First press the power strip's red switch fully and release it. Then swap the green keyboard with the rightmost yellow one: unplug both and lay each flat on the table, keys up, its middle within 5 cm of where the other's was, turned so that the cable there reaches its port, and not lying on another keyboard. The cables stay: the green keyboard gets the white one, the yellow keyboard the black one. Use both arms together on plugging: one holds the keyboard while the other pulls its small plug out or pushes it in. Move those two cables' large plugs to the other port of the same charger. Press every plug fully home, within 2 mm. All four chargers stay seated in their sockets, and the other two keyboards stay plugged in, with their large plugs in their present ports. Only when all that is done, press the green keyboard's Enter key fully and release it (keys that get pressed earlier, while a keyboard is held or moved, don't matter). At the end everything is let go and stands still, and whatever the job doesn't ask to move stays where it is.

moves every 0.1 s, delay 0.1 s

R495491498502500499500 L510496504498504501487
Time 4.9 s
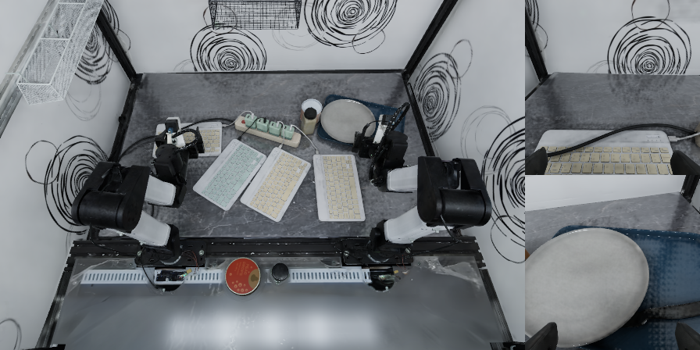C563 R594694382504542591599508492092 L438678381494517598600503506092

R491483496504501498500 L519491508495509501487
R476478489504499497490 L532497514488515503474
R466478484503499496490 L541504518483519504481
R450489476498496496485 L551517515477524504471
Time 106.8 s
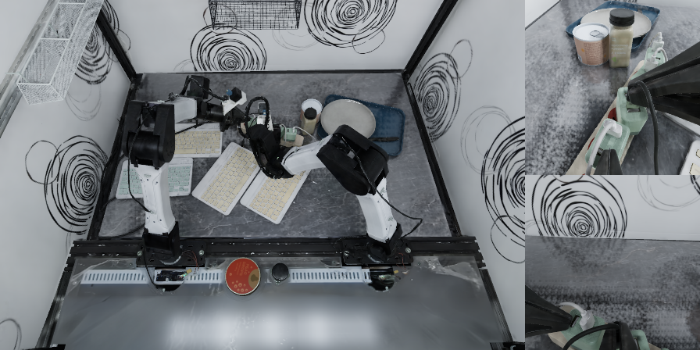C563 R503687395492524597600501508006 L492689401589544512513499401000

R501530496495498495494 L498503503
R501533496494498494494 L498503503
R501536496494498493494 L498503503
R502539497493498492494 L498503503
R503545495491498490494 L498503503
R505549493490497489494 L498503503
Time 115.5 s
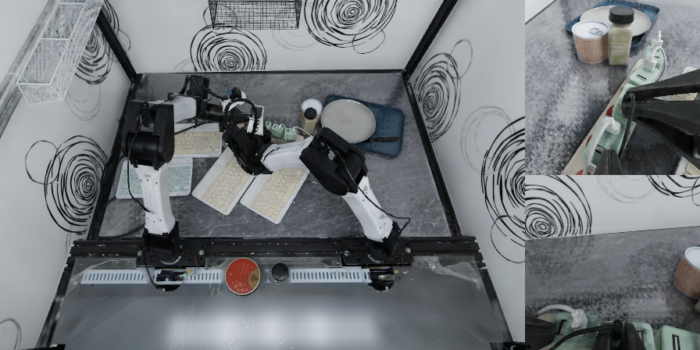C563 R503692395523524594597496478014 L491690400588546511514497401000

R498484492502500503500 L478472504506501497500
R497476485503501504500 L483464506510503494500
R492463474506500510500 L494459509513504492500
R487450466509500516500 L502456513515505490500
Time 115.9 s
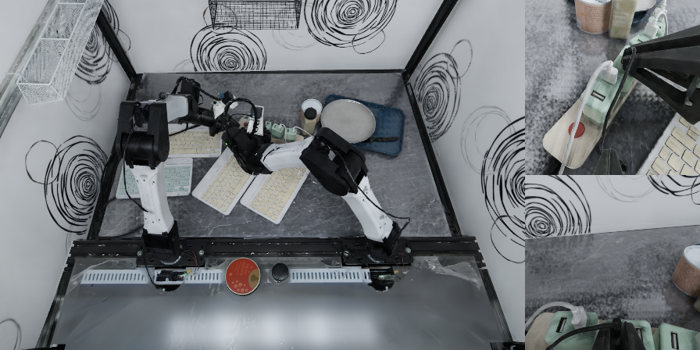C563 R503692394523525594597496477014 L482694397584553509519488403000

R496438464511499521500 L513422520531500489500
R507424470513499527500 L520390527547495489500
R530421476513500526500 L529385516544487489500
R542425481511499525500 L537389509537482488500
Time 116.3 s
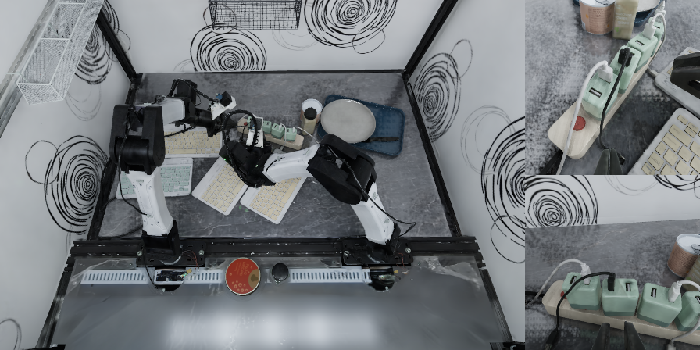C563 R503689381517528595599499483014 L481688396582554519524498403000

R544443484509498522500 L540422499521479488500
R541459488508497520500 L537450495509476489500
R532481496504497512500 L534469501504477490500
R525497502501497504500 L532475507503479491500
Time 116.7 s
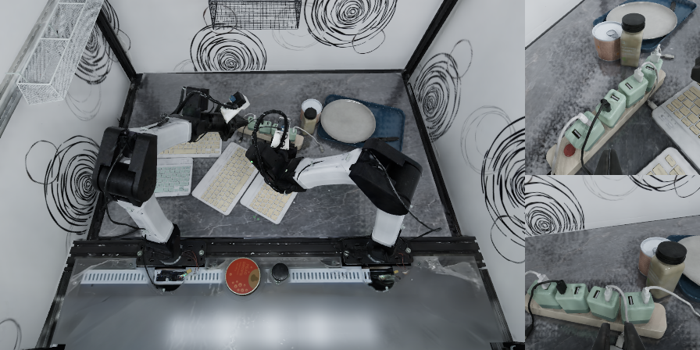C563 R520683374513530594599505485014 L491681388574555539544506410000

R515498512500497500500 L530474516506485491500
R510495518500498499500 L529475520506490491500
R500485517504499503500 L528479522506495491500
R494478512506499506500 L528486521505499491500
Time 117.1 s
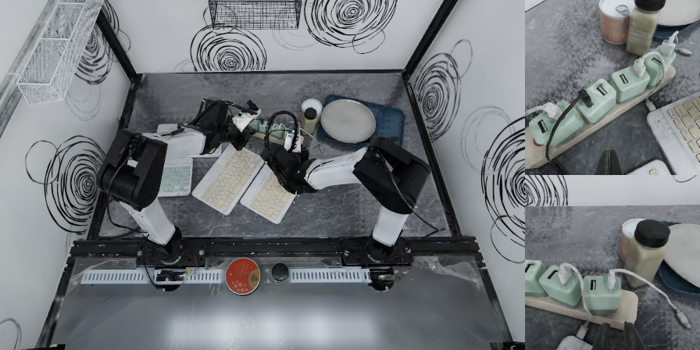C563 R529692375515539591599493486014 L496689386562563546559500419000

R490471509509499509500 L527472522509502489500
R489467508510500510500 L526458522513504487500
R490466508510501510500 L525447523515505486500
R490466508510501511500 L525446522516506486500
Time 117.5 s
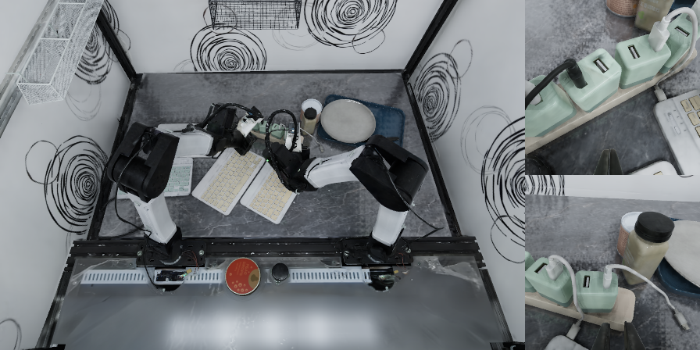C563 R530694376515541590599490488014 L497697386557569544563497422000

R491467508510501511500 L526446521516506486500
R492468508510501510500 L525448519515506486500
R493473507508501508500 L524452517514506486500
R496483504506501505500 L519460512512506488500
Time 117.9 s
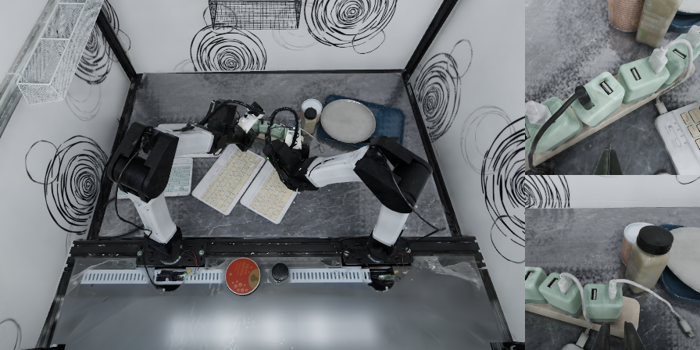C563 R528689377513537592599497488014 L499693389559566547563499422000

R499493502503501502500 L514469507509505491500
L510477504507504493500
R502503499 L506483504505502495500
R502504499 L503490503504501497500
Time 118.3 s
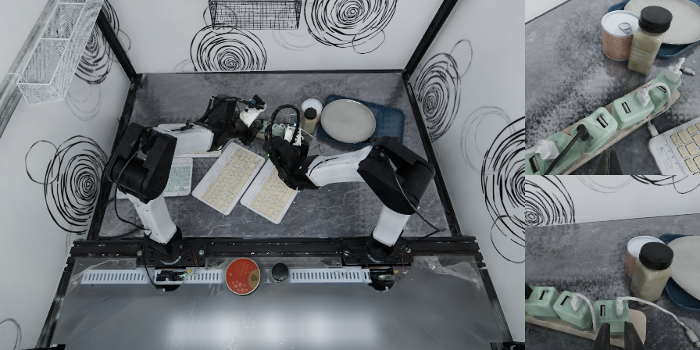C563 R527685379512533594599501487014 L503686390566557548559499420000

R501504498 L501497501
R501504498
R501504498 L498502500
R501504498 L498503499
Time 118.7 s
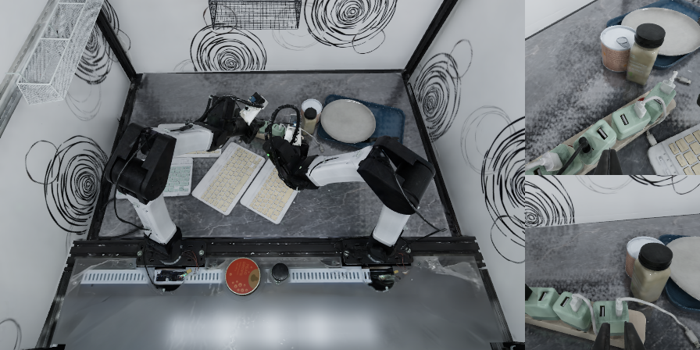C563 R527685379512533594599501486014 L504683391568554549559500419000

R501504498 L498503499
R501504499 L498503499
R501504499 L498503499
R501503499 L498503499
R501503499 L498504499
R501502499 L498504499
L498503499
L498504499
L498504499
L498504499
R499501508501500502500 L506504505
R498500516503500504500 L514505511501500500500
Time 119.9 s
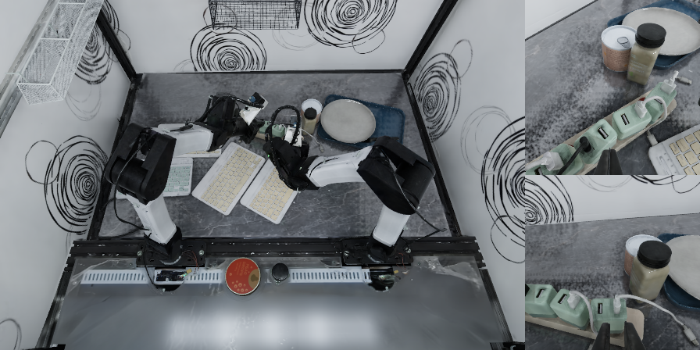C563 R528686378513533593599500487014 L504683391568554550559500419000

R499504520502500503500 L518508515
R499509522 L521513517
R498508519500499501500 L515517513499500500500
R495504517 L509517509498500500500
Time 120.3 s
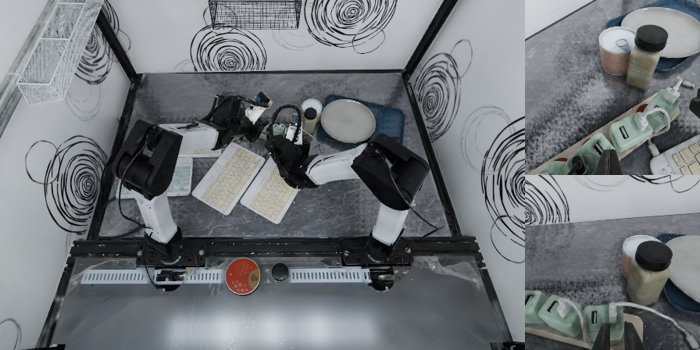C563 R529689382514533593599500485014 L507686393568555549559501419000

R494501515501498502500 L504514506498500500500
R494501515500498502500 L503513505498500500500
R494501512 L503510505
R493500510501498503500 L503509505
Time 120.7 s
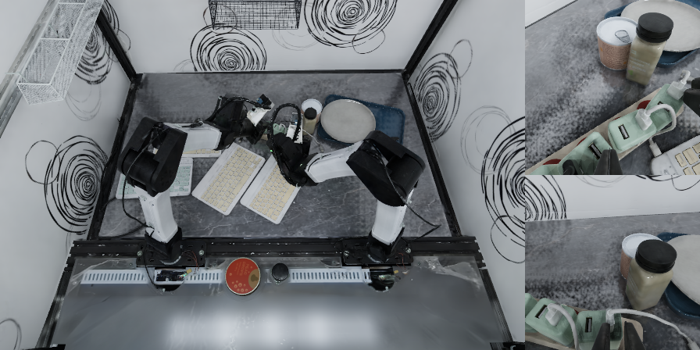C563 R530690384515534593599498485014 L508689393567557548559500419000

R493500508501498503500 L504508505
R493499508501498503500 L504507505
R494499508501499503486 L503507504
R494499507501499503486 L501507501
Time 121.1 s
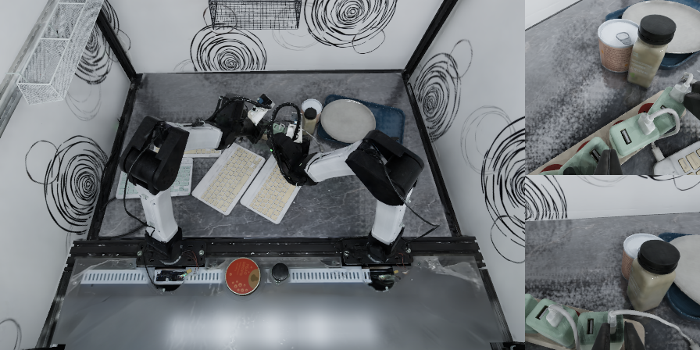C563 R530691384514534593599498486010 L509689395567555549559500419000

R496499506501499502495 L500507499
R497499505500499502495 L499507497497500502500
R497499503500499502495 L499507497497500502500
R497499502 L498507496497500502500
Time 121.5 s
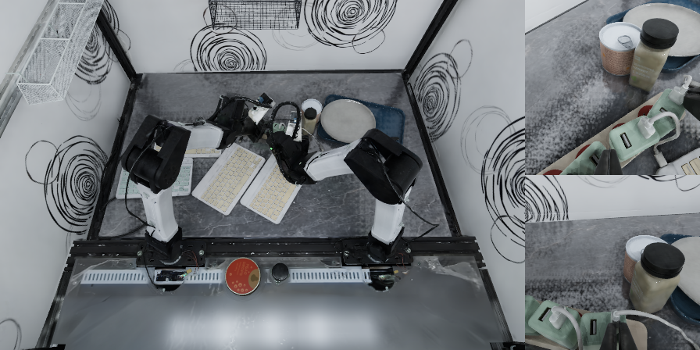C563 R529691386514534593599499486005 L509689396568555549559500419000

R497499501 L498507496497500502500
R497499500 L498507496497500502500
R497499500 L498507496497500502500
R498499500 L498507496497500501500
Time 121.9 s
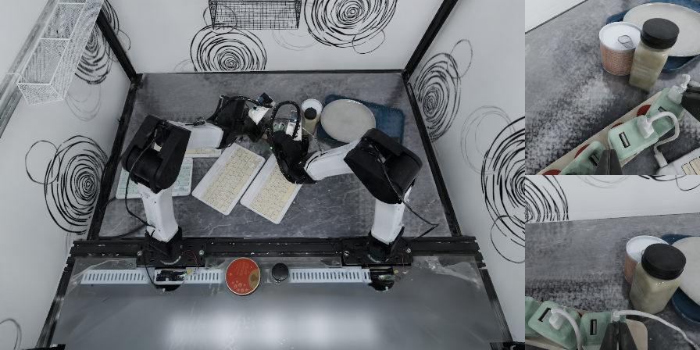C563 R529691386514534593599499486005 L509689396568555549559500419000

R498499500 L498506497
R498499500 L498507497
R498499500 L498506497
L499506497
L499505497
L499505497
L499505497
L499505497
L499505497
L499505497
L499505497
L499505497
L499505498
L499504497
L499504497
R499499500500500500514 L494519490494499504500
R499499500500500500511 L489534483489499507500
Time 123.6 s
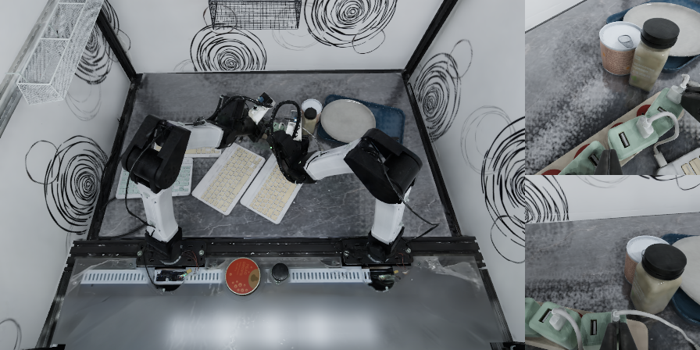C563 R529691386513534593599500486006 L509689396568555549559500419000

R499499502500500500508 L489533484489499507500
R504502503 L489532484489499507500
R504502505 L489532484489499508500
R503502507 L490532484489499508500
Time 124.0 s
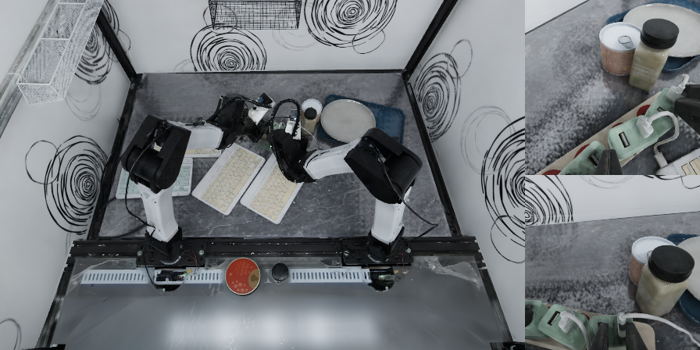C563 R528690387511534593599502487016 L509689396568554549559500419000

R502502505 L490532484489499508500
R502501503 L489532484489499508500
R502501502 L489532484488499508500
R502501502 L489532484488499508500
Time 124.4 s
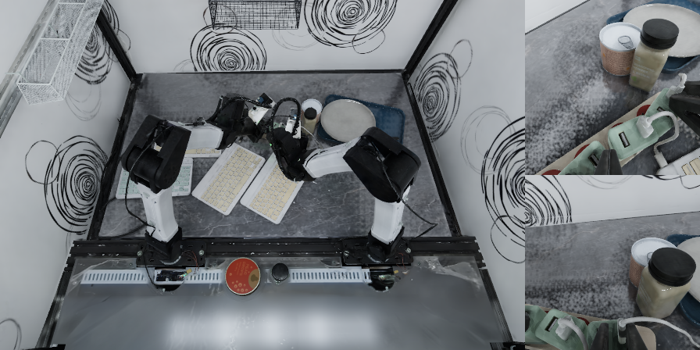C563 R528690388512534593599502486016 L509689396568554549559500419000

R502501502500500497484 L491526487491499506500
R502501502500500497484 L493519490493499505500
R499501500500499498494 L496512493495500503500
R499501500500500499495 L498506495498500502500
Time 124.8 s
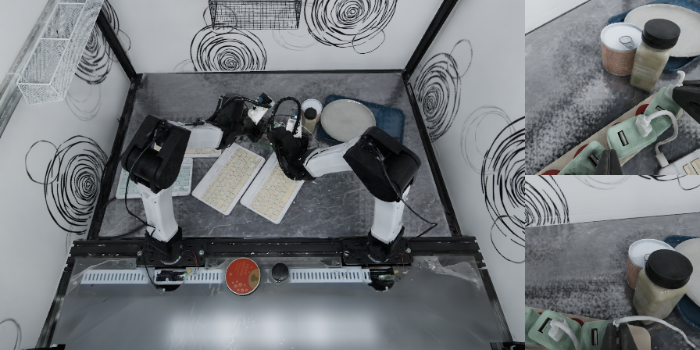C563 R529690389513534593599501486005 L509689396568554550559500419000

R499501500500500499495 L498506495497500502500
L498507495497500502500
L498507495497500502500
L498507495497500502500
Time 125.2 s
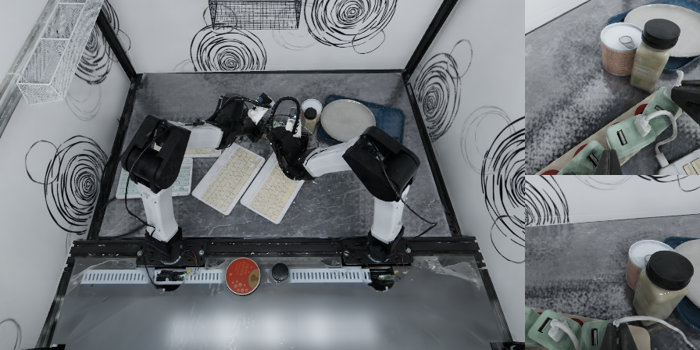C563 R529690389513534593599500486005 L509689396568554550559500419000

L498507495497500502500
L498507495497500502500
L498507495497500502500
L498507495497500502500
L498506495497500502500
L498507495497500502500
L498507495497500502500
L498507495497500502500
L498507495497500502500
R500494501502501502495 L494519489493499505500
R499486502504501503495 L490532483488499508500
R499480504505502505495 L486545476484498510500
R498473505507502506495 L481557470479498513500
R497466506509503508495 L482556471480498513500
R496459508510503509495 L483554472480498513500
R496460508510503509495 L483553472480498513500
R496460508511503509495 L483553472480498512500
R496460507511503510495 L483554471480498512500
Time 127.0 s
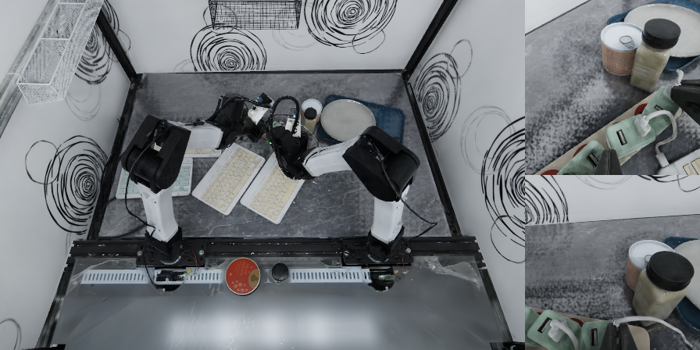C563 R529690389514534593599499486005 L509689396568554550559500419000

R496460507511503510495 L483554471480499512500
R497460507511503510495 L483553471480498512500
R497460507511503510495 L483554471480498512500
R497467505508502507495 L487541478485499510500
R498474502505501505495 L492528484489499507500
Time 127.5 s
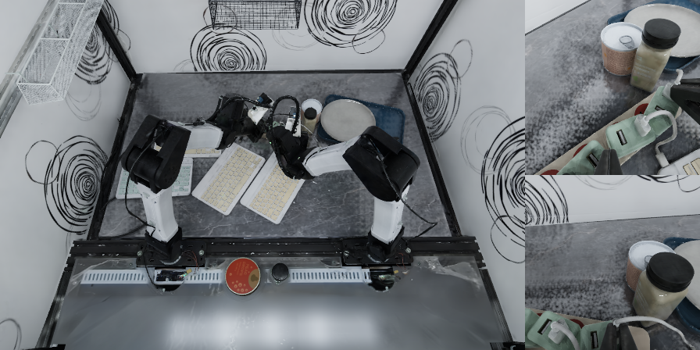C563 R529690389514534593599499485005 L509689396568554550559500419000

R499480500502500502495 L496515491494500504500
R500486498499499500495 L499505496498500502500
R500486498 L499506496498500502500
R500486499 L498506496497500502500
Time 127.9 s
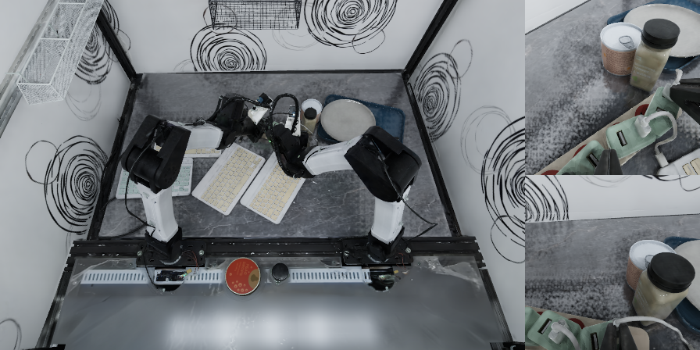C563 R529690389514536592599498486005 L509689396568554550559500419000

R500486499502500502495 L498506496497500502500
R501486499503501502495 L498507496497500502500
R501485499503501502495 L498506496498500502500
R501485499503501502495 L498506496498500502500
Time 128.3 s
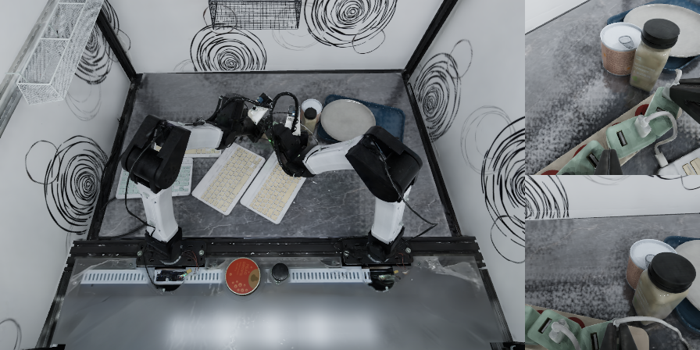C563 R529690389513537592599497487005 L509689396568554549559500419000

R501486499503501502495 L498507496497500502500
R500488499503501502495 L498507496497499503500
R500491500503501502495 L498509496497499503500
L498506498
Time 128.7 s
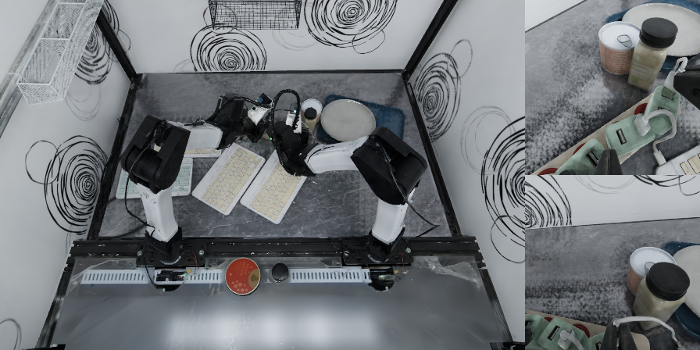C563 R527682390511532594599504487005 L509689395568555549558499419000

R507532494493500492495 L498506498
R509550492487500487495 L498506498
R509549492487499487495 L498506498
R507539493489499489495 L498506498
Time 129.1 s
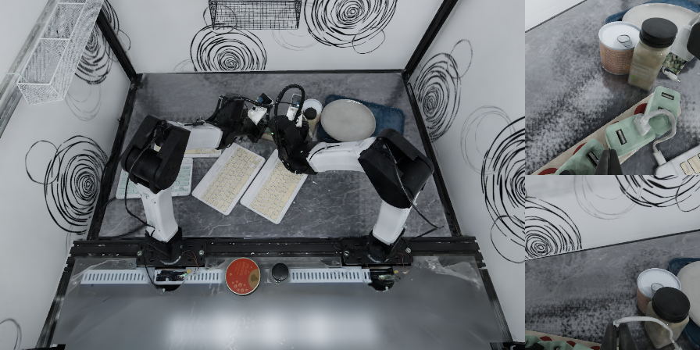C563 R527678391511528595599509486005 L509689395568555549558499419000

R506524495493499493495 L498506498
R502510498496499497495 L498506498
R500503499 L498507498
L498506498
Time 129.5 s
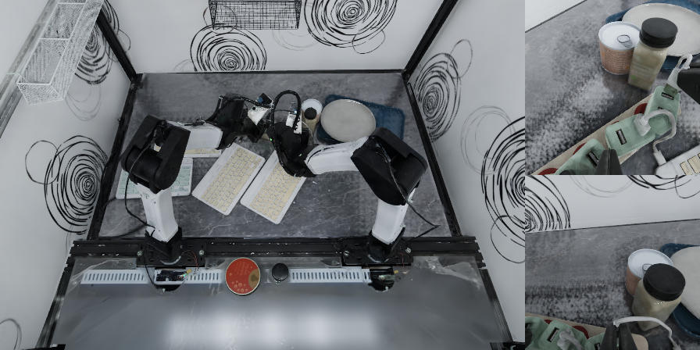C563 R529685389514534593599500486005 L509689395568555549558499419000

L498506498
R499499501 L498506498
R499498501 L498506498
R499498501 L498506498
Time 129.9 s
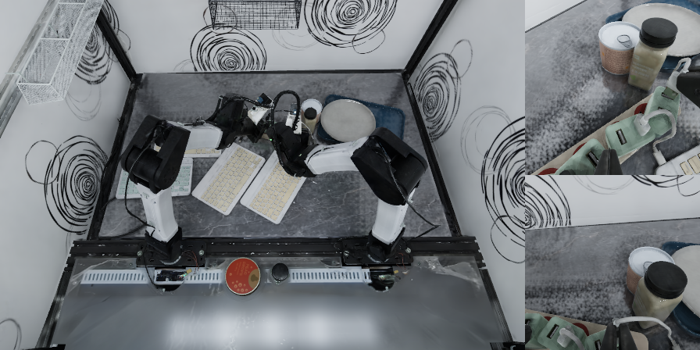C563 R528686389513535593599499486005 L509689395568555549558499419000

R499498501 L498506498
R499498501 L498506498
R500498501 L498506498
R499498501 L498506498
R494494500502498502495 L498506498
R489491500504495504495 L498506498
R488495498502492502495 L498506497
R488500496501490499495 L498506498
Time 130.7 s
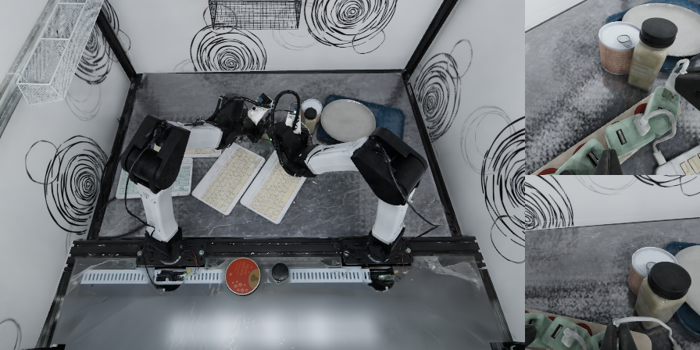C563 R527686389511534593599501488005 L509689395568555549558499419000

R491502495500492498495 L498506498
R493501497501495499495 L498506498
R494498498501497500495 L498506498
R496498498 L498506498
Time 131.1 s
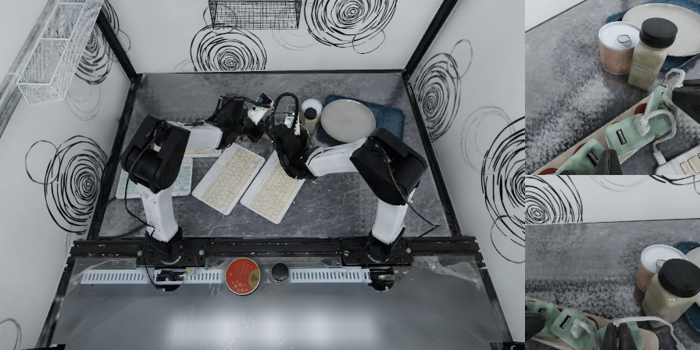C563 R526687388506535593600500494005 L509689395568555549558499419000

R497498498 L498506498
R497498498 L498506498
R497499498 L498506498
R497498498 L498506498
R498498498 L498507498
R499498499 L498506498
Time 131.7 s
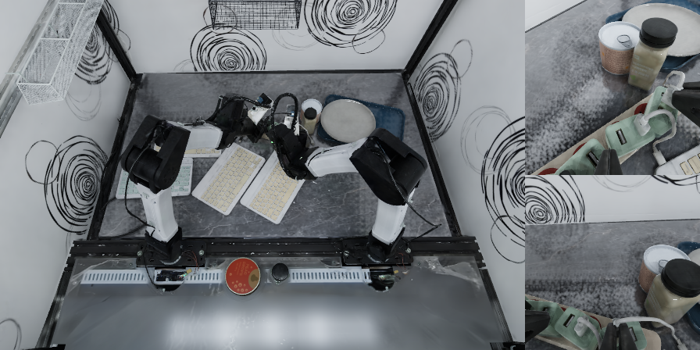C563 R525687388505535593600500495005 L509689395568555549558499419000

L498506498
R500498500 L498506498
R500498500 L499506498
L498506498
